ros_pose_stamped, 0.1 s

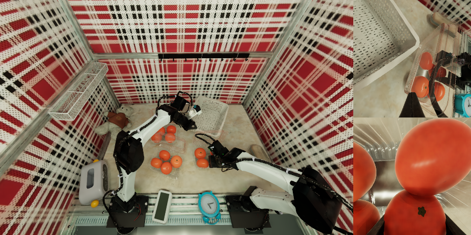R 206 -186 43, 27 -1 -96, 0 -100 1, 63. L 359 -56 201, 0 -73 -68, -85 -35 38, 0. Camera -51 54 796, 64 0 -77, -1 -100 0
right_pose: {position: {x: 0.2063, y: -0.1860, z: 0.0429}, orientation: {x: 0.991, y: 0.002, z: 0.135, w: 0.007}}
right_gripper: {position: 0.0634}
left_pose: {position: {x: 0.3591, y: -0.0562, z: 0.2014}, orientation: {x: 0.799, y: -0.449, z: 0.196, w: 0.349}}
left_gripper: {position: 0.0000}

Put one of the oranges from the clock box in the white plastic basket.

right_pose: {position: {x: 0.2057, y: -0.1823, z: 0.0418}, orientation: {x: 0.991, y: 0.001, z: 0.131, w: -0.001}}
right_gripper: {position: 0.0564}
left_pose: {position: {x: 0.3590, y: -0.0561, z: 0.2013}, orientation: {x: 0.799, y: -0.449, z: 0.195, w: 0.349}}
